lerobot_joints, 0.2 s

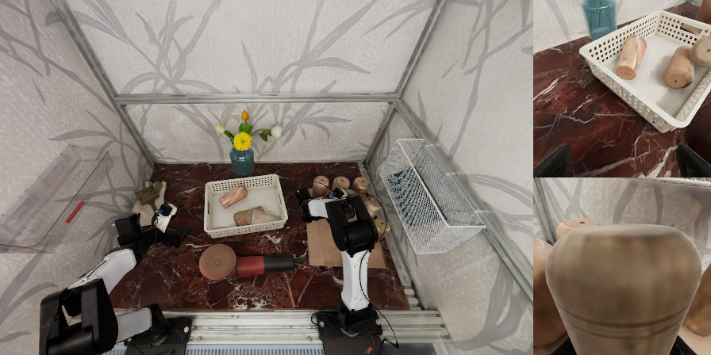R joints 14 121 67 -26 78 73, 397 -378 86, 28 -94 -21, -95 -30 11, 62. L joints 17 75 30 2 46 33, 329 274 127, 68 -56 -47, -63 -78 1, 95. Camera -91 -45 878, 64 -1 -76, -4 -100 -1
{"right_j1.pos": 13.6, "right_j2.pos": 121.1, "right_j3.pos": 67.4, "right_j4.pos": -26.2, "right_j5.pos": 77.8, "right_j6.pos": 73.0, "right_grip.pos": 65, "left_j1.pos": 16.7, "left_j2.pos": 75.2, "left_j3.pos": 30.3, "left_j4.pos": 1.6, "left_j5.pos": 46.0, "left_j6.pos": 33.4, "left_grip.pos": 100}

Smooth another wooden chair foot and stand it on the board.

{"right_j1.pos": 12.3, "right_j2.pos": 122.0, "right_j3.pos": 70.1, "right_j4.pos": -22.9, "right_j5.pos": 82.2, "right_j6.pos": 74.0, "right_grip.pos": 23, "left_j1.pos": 16.7, "left_j2.pos": 75.2, "left_j3.pos": 30.3, "left_j4.pos": 1.6, "left_j5.pos": 46.0, "left_j6.pos": 33.4, "left_grip.pos": 100}
